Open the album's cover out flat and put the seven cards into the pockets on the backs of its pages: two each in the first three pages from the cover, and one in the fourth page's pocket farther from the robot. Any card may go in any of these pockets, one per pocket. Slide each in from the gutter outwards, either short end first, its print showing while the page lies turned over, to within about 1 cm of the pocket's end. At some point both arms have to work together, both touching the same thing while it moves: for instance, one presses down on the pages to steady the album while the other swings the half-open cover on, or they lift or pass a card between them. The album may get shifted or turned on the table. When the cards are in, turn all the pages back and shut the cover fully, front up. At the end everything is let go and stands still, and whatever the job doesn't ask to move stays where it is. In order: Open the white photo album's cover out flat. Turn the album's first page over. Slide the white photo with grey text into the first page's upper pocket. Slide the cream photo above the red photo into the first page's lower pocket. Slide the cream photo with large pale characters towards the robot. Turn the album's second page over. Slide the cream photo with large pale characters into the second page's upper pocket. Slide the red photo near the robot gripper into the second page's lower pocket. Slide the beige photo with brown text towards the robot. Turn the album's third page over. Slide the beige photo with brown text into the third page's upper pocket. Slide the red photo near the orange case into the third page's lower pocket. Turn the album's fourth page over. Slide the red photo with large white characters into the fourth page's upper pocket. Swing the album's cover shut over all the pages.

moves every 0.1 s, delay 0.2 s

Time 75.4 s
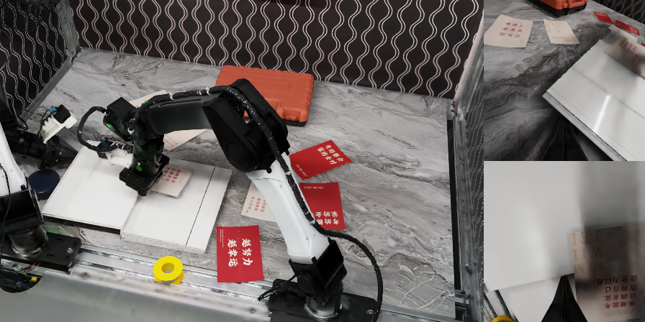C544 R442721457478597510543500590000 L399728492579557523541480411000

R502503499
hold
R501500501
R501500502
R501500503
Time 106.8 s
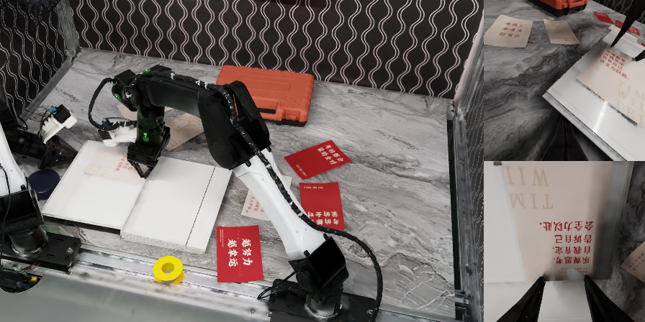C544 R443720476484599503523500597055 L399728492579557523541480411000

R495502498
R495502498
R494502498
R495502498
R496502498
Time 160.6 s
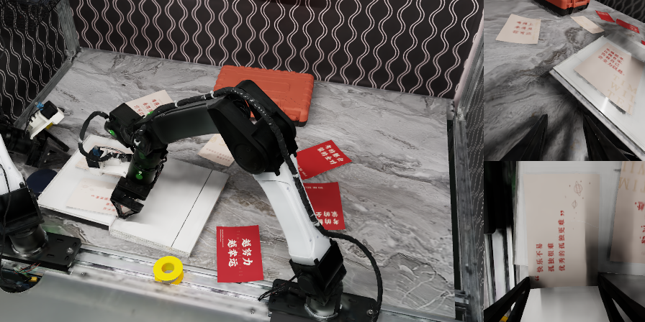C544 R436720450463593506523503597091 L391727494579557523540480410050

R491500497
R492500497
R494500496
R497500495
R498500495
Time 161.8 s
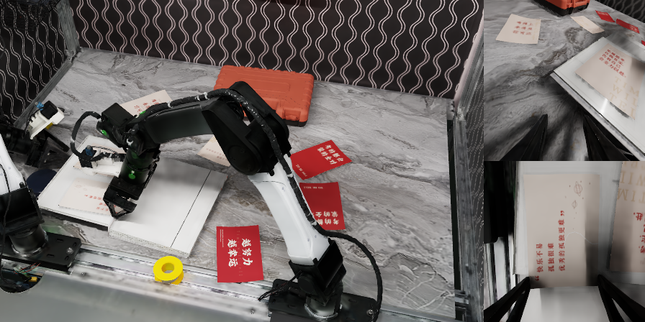C544 R433720450463593506522503597091 L391727494579557523540480410050

hold
hold
hold
hold
hold
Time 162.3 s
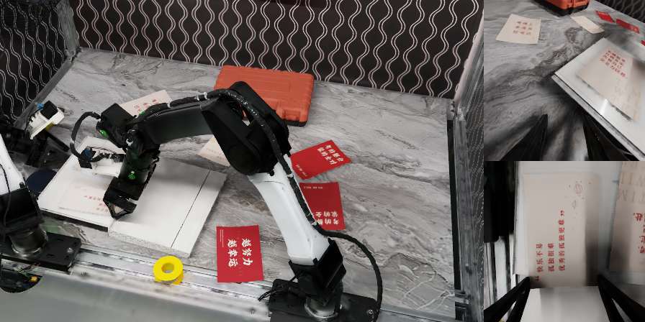C544 R433720450463593506521502598091 L391727494579557523540480410050

hold
hold
R501499500 L500500500500500499460
R502498499 L500500500500500499460
R502498499500502499500 L500500500500500500466
R503498498500503499500 L501500499499500499487
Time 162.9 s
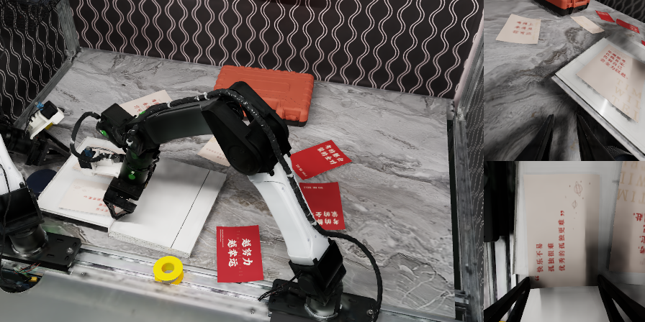C544 R433720450463593506521502598091 L391727494579557523540480410012

R503498498500505498500 L505503502499503499500
R504499497500506497500 L509506505499505499500
R505499497500507497500 L513508506499506499500
R505498498500507497500 L517509502498506499500
R506498499500507497500 L515508500498505499500
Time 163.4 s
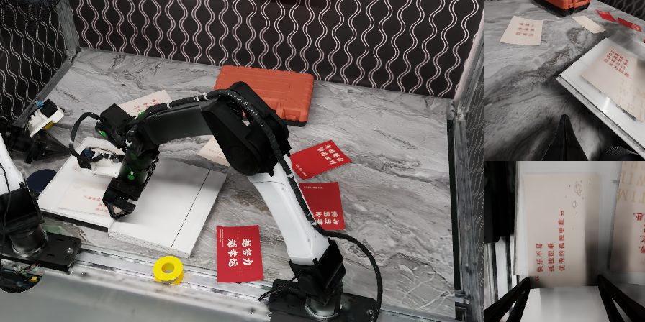C544 R432720449463593506522502597091 L391727497579557521538482409000

R506498499500506497500 L512506500499503499500
R506498500500505497500 L511505498
R507498501500505497500 L511504498
R507498501500504497500 L510501496
R507499501500504497500 L508497496497499498500
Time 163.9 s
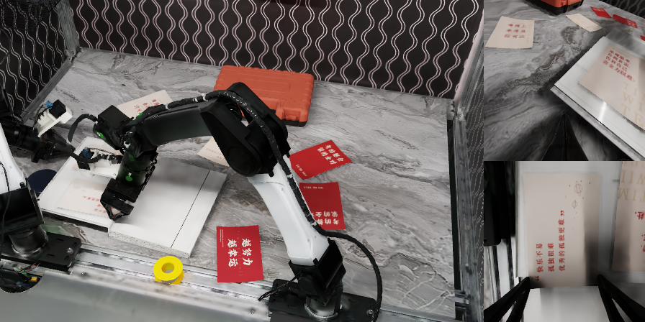C544 R432720448464593507525503597091 L395728497580558518533483407000

R506499502501503498500 L506496497
R506499502501503498500 L506496497
R504498503 L506497497
R502498503 L506497497
R500498504 L506498497
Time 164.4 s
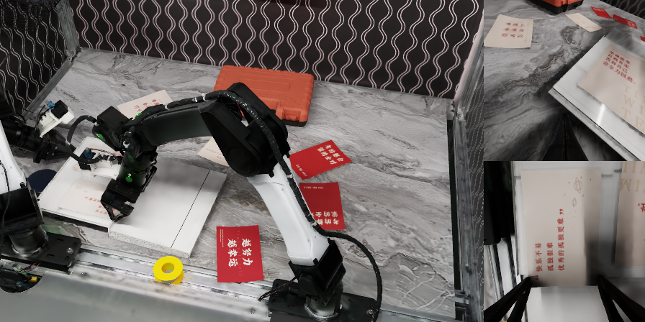C544 R433720448467594506528504596090 L395728497580558518534481408000

R499498504 L506498497
R498498503 L505498498
R499498503 L503498499
R498499502 L501498501
R498499502
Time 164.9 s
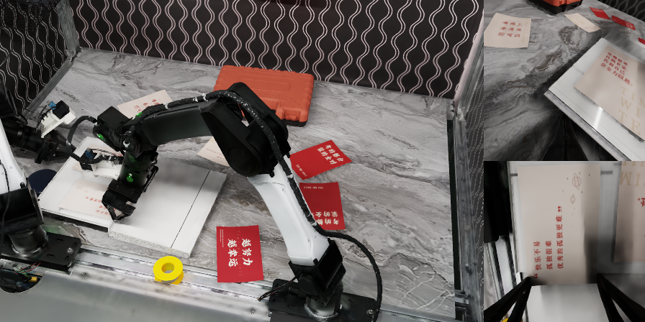C544 R434720448468594507529503596090 L397728496580557517534480408000

R498499501
R498499502
R498499501
R498499501
R498499500
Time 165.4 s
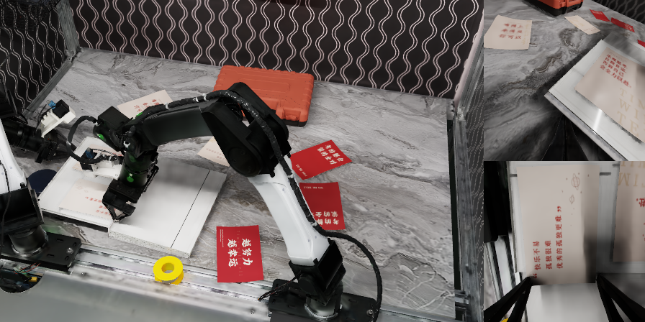C544 R434720448467594507528502596090 L397728496581557517534480408000

hold
hold
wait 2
R500497500499500500514
R500494500
R502492498499500499500
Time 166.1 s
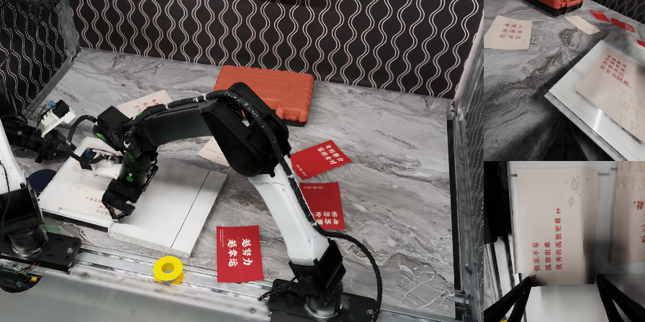C544 R434720448467594508528502596090 L397728496581557517534480408000

R504491496499500497500
R507491495499501496500
R508492496499502496500
R507493496499502496500
R506494495499502496500
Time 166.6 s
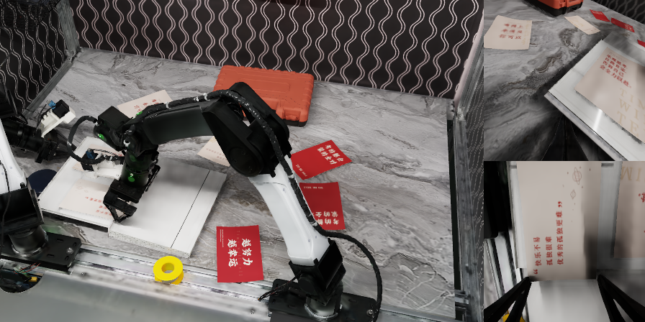C544 R436720447470595506528502596092 L397728496581557517534480408000

R507495494499502495500
R506495494499502495500
R503494495499502496500
R500493497
R498493498
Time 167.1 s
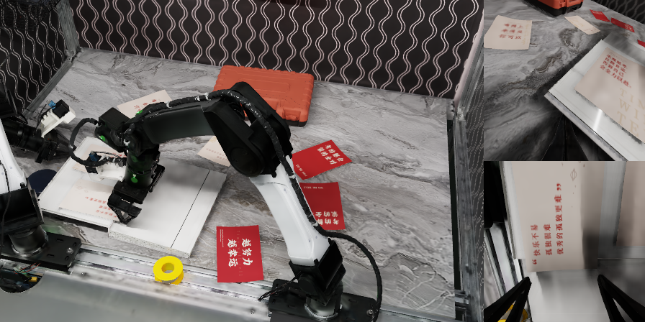C544 R439720446476597506529502596092 L397728496581557517534480408000

R498495498
R498495498
R498496498
R499498499
hold
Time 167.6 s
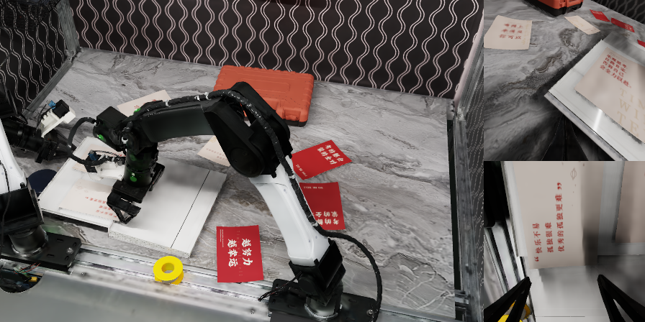C544 R439718445477597506530501595092 L397728496581557517534480408000

hold
R499502501500500501495
R499505501500500501495
R498507501501500501495
R498510501501500501495
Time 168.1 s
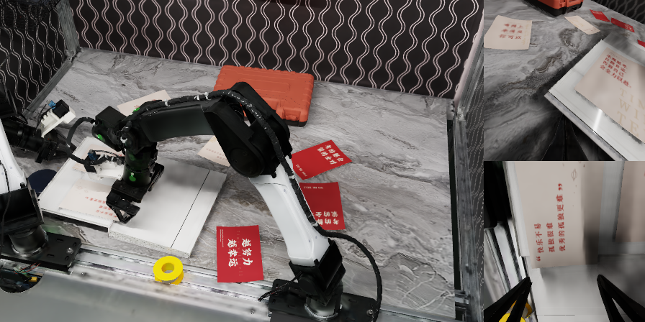C544 R439718445477597506531502595088 L397728496581557517534480408000

R499513500500500500495
R501516499500500499495
R502515498499500499495
R503515498499500498495
R503514498499499498495
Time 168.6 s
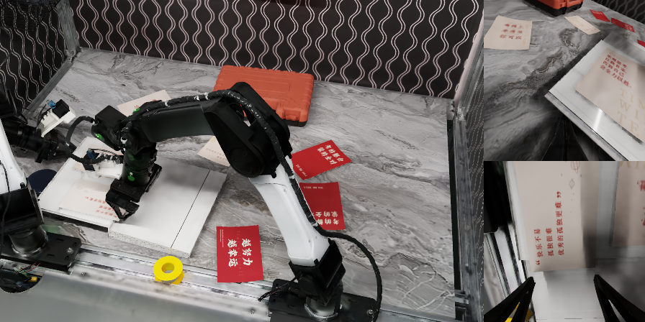C544 R438718446475597507531501595080 L397728496581557517534480408000

R503514498499499498495
R503514498499499498495
R503514498499499498495
R503513498499499498495
R502511498499499498495
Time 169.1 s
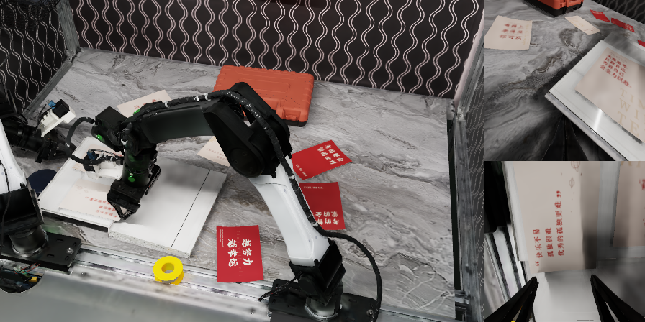C544 R438719446475597507531501595071 L397728496581557517534480408000

R501509499499500499495
R501507499499500499495
R501503499499500499495
R500500500500500500495
R500499500500500500495
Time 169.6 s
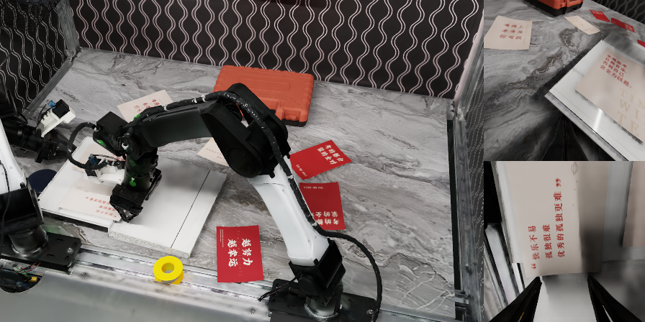C544 R439722445477597506531501595063 L397728496581557517534480408000

R500499500500500500495
hold
hold
hold
hold
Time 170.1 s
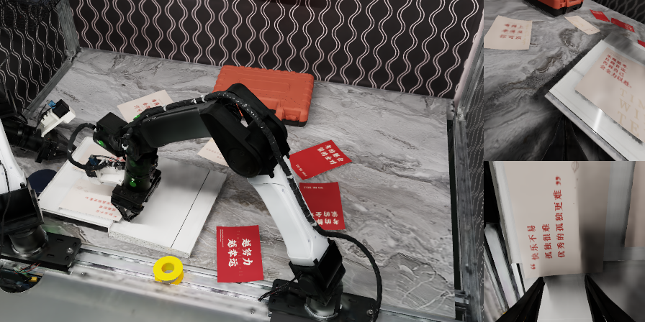C544 R439722445477597506531501595056 L397728496581557517534480408000

R498499501
R496499501
R495499502
R493498503
R492497503
R492497503
R492497502
R493497502
R493497502
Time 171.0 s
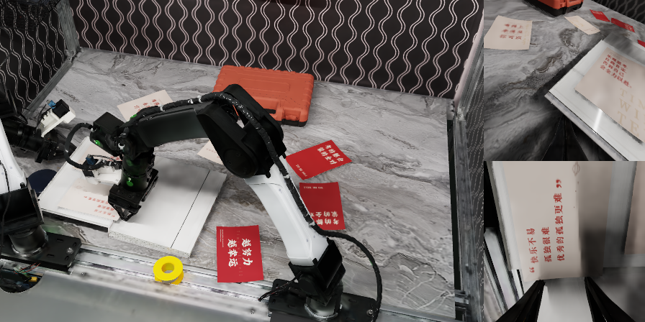C544 R436723446477597506531501595056 L397728496581557517534480408000

R493497503
R492497503
R492498503
R494498502
R496498501
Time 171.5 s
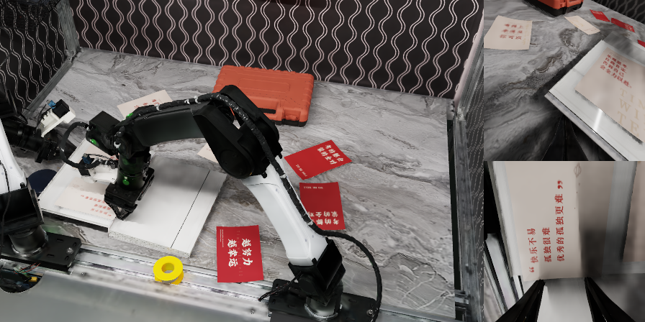C544 R434722447477597506531501595056 L397728496581557517534480408000

R498498501
R498497501
R498497501
R498497501
R498498501
R498498501
R498499501
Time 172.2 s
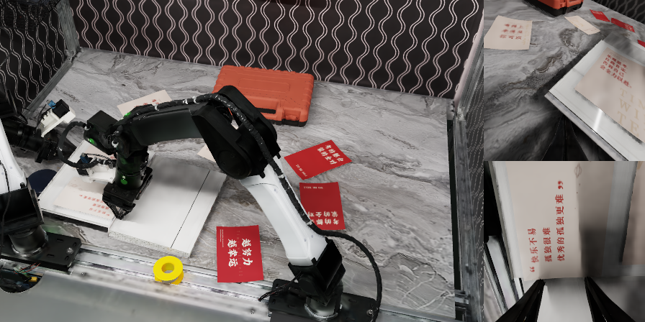C544 R434722447477597506531501595056 L397728496581557517534480408000

R498499501
R498499501
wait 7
R499498500500499500500
R499495500500499499500
R500493500499499498500
R501492499499499497500
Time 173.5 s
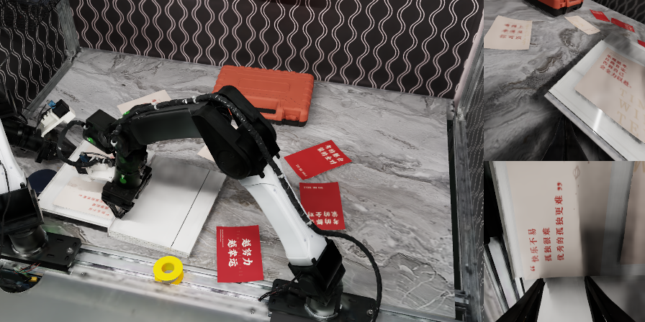C544 R433721448477597506531501595056 L397728496581557517534480408000

R504496497498499495500
R506501495497499495500
R508504494497499495500
R509505494498499495500
R509504495498499496500
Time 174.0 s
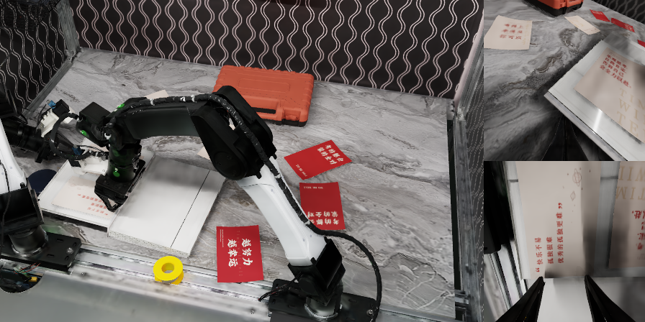C544 R430718449476597507531501595056 L397728496581557517534480408000

R508503496498499496500
R508503496498499496500
R508503496498499496500
R507503497499500497500
R505502498
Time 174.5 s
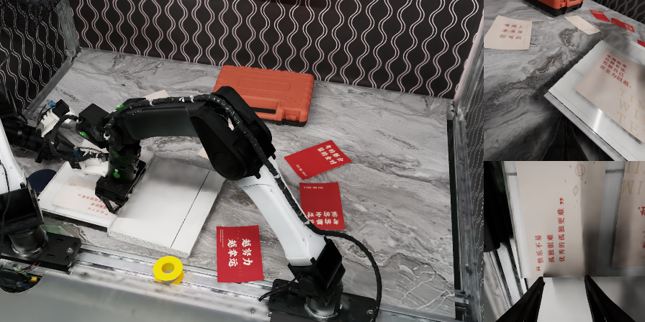C544 R431719448478597506531501595056 L397728496581557517534480408000

R503501499
R502501499
R502501499
hold
R501504499
R502508499
R502509499
R500508500
R498505501
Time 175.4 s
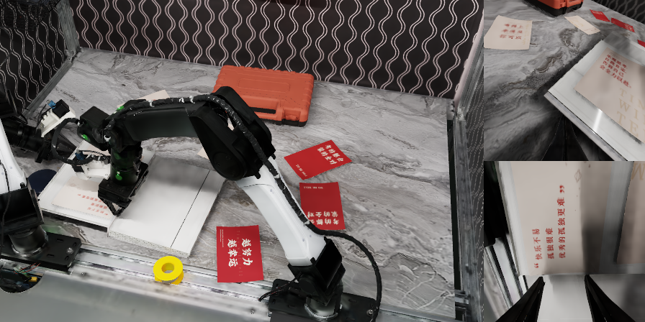C544 R433721447481598505531501595056 L397728496581557517534480408000

R497505502
R498507501
R498507501
R495507502
R493507503
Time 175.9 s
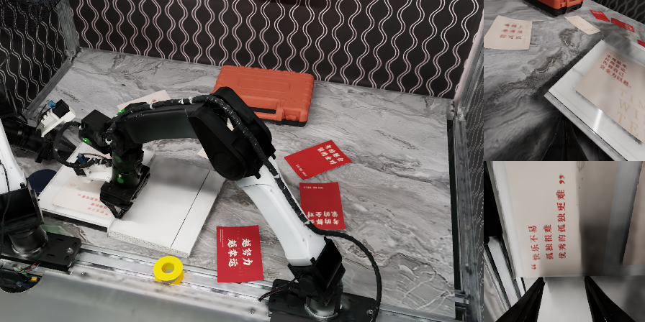C544 R434722447481598505531501595056 L397728496581557517534480408000

R490507503
R488505504
R486505505
R486505505
R484504505500500503500
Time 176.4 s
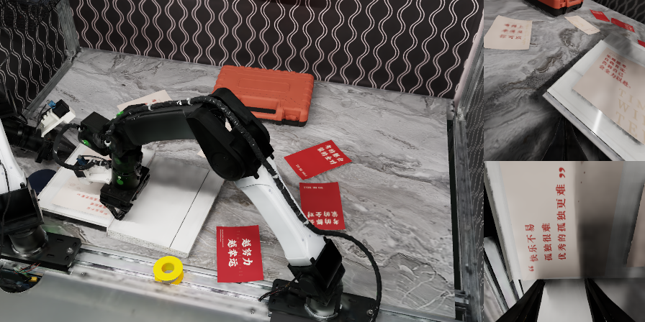C544 R433723447483598505531500595056 L397728496581557517534480408000

R483503505500500504500
R481503506501500504500
R480503506501500505500 L501499498
R478503506501500505500 L501499498
R477502507501499506500 L502499498
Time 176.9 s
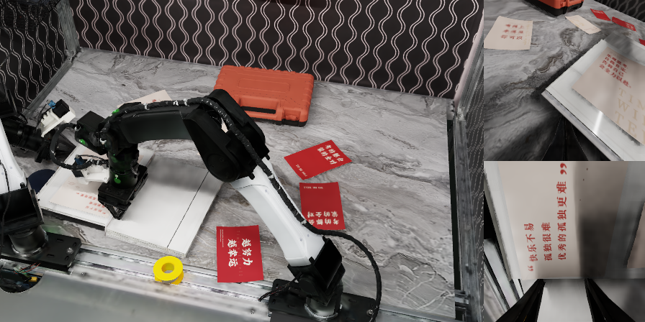C544 R432723448485599504531501595056 L396728497580557518534481408000

R478503506502499506500 L502499498
R479502506502499507500 L502499497
R479502505502499507500 L502499497
R479502505502499507500 L502499497
R500500500500500500500 L502499497
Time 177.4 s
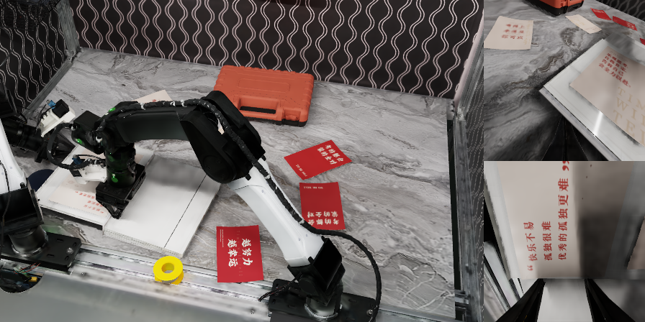C544 R432723448487599504531501595056 L396728497580557518534481408000

L502499497
L502499497
L502499497
L502499498
L502499498
L501499499
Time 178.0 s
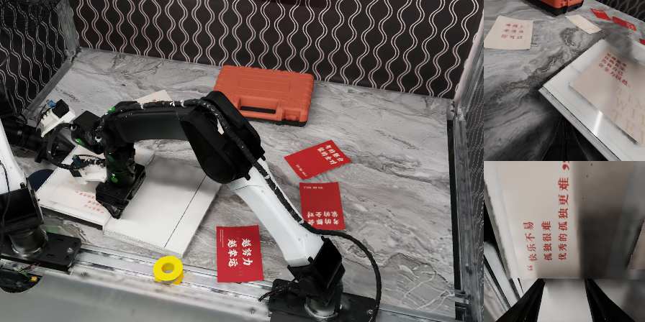C544 R432723448487599504531500595056 L397728496580557517534480408000

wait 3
R502500499
R504499498
R507498497
R510497497
R509497497
R511497497
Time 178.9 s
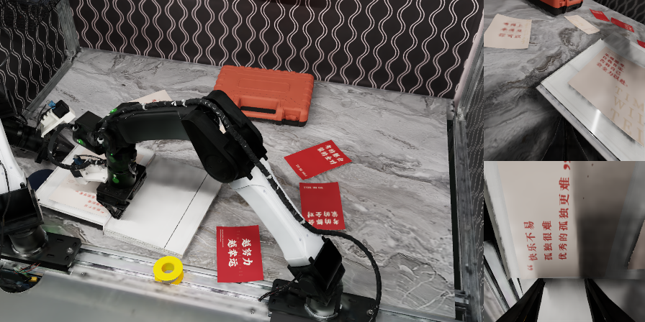C544 R432723448485599505531500595056 L397728496581557516534478408000

R513496496 L499500503
R513496496 L499500503
R515495496498500497500 L499500503
R515494496 L499500503
R515494496 L499500503
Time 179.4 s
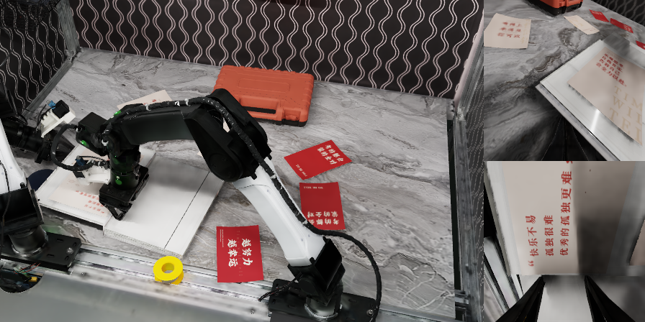C544 R433723447484599505531500595056 L397728495581557516534478408000

R513494497 L499500503
R510493498 L499500503
R509494498 L499500502
R509494498 L499500502
R508494499
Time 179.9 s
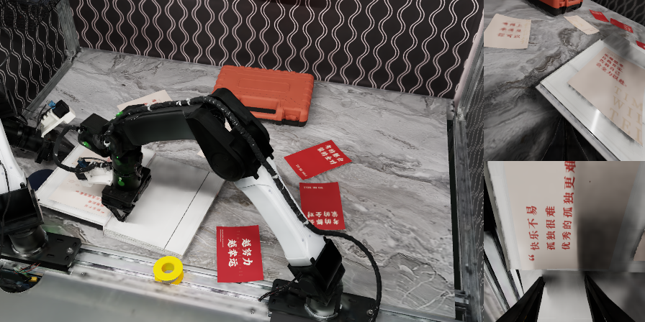C544 R435723446485599505530500595056 L397728496581557516534478408000

R505494500
R501493501
R498493502
R496494502
R496496502
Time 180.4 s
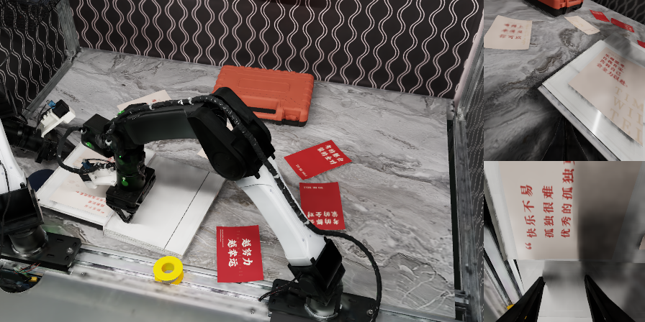C544 R438723445489599503530501595056 L397728496581557517534479408000

R496498502
R496499502
R496499502
R496499502
R497499502
R497499501
R498499501
R498499501
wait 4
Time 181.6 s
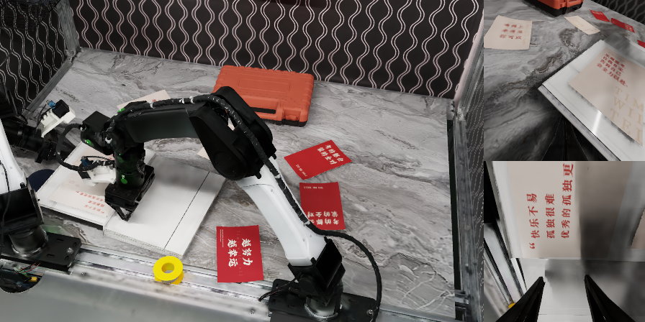C544 R437722446487599503530501595056 L397728496581557517534480408000

hold
R501497500501502503500
R501494500502504505500
R500493500502505506500
R497494501502505505500
R493498504501504503500
R493503504500503501500
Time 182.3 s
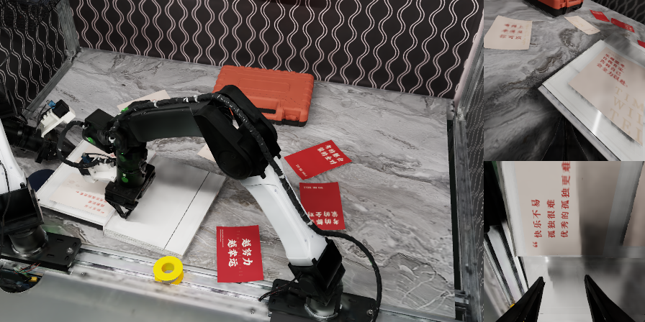C544 R436719446482598506532500595056 L397728496581557517534480408000

R492504504
R491507504
R496512502498502497500
R498518500497502496500
R499520499496502495500
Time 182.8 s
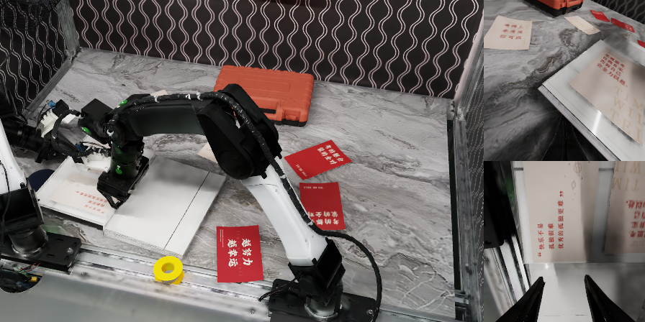C544 R432715449476597510534499594056 L397728496581557517534480408000

R498518499497502495500
R497517500497501496500
R498517500497501495500
R499517500497501495500
R500517498497501495500
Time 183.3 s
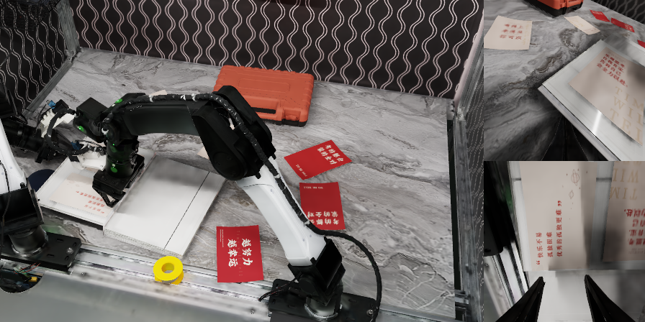C544 R429715450477597509534499594056 L397728496581557517534480408000

R504518496497501495500
R505518496497501495500
R504518497497501496500
R504518496497501496500
R504516497497501496500
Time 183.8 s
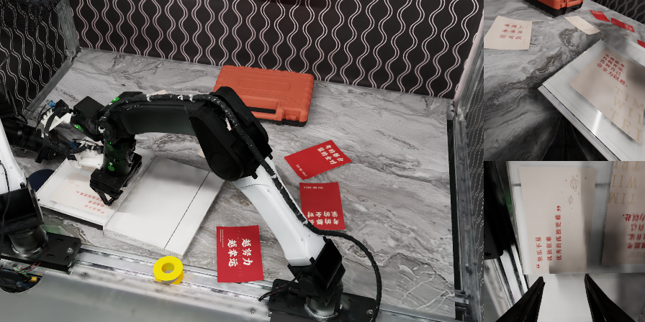C544 R429716451477597509534500594056 L397728496581557517534480408000

R503511497498501497500
R502505498
hold
hold
hold
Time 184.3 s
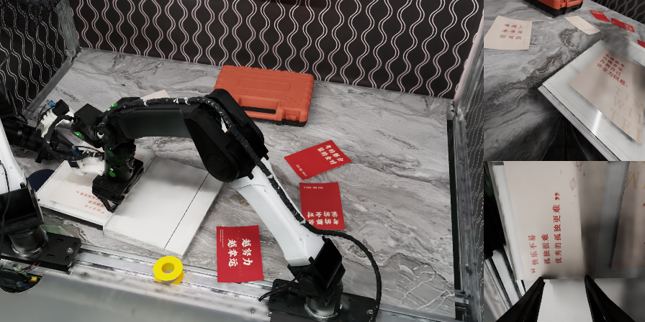C544 R430720450481598507535501594056 L397728496581557517534480408000

R500500501
R500503501
R500505500
R500506500
R500508500
R500509500
R500509500
R501509500
R499509500
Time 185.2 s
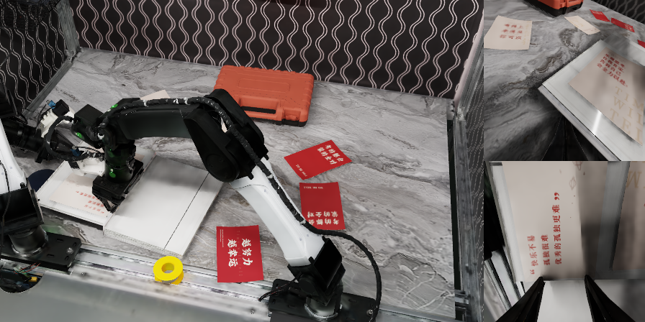C544 R429720450480598507536501593056 L397728496581557517534480408000

R498509500
R496509501
R495509502
R494509503
R495509502
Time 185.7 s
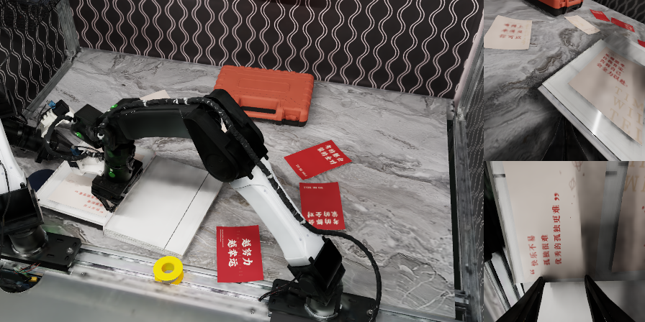C544 R428720451479598507536500593056 L397728496581557517534480408000

R496509501
R496509501
R498509500
R499509499
R499509499
